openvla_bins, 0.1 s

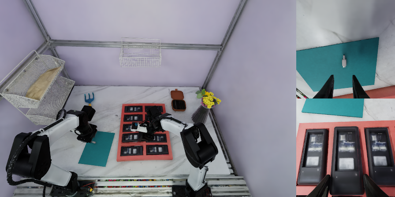R -47 231 856, -64 54 55, -4 -74 67, 55. L -341 243 833, -3 65 76, 26 -72 64, 31. Camera 862, 3 -65 -76

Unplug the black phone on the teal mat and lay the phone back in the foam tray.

128 128 128 128 128 128 109 128 128 128 128 128 128 86
